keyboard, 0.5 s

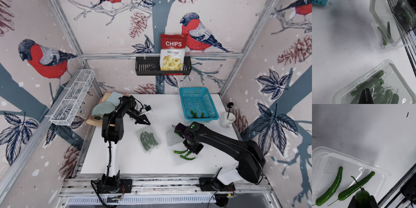R 233 791 286, 26 97 1, 65 -17 -74, 12. L -53 774 463, 80 52 -31, -9 -41 -91, 0. Camera 898, 0 77 64, 100 0 0

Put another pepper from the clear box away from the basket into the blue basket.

R> d1 x1
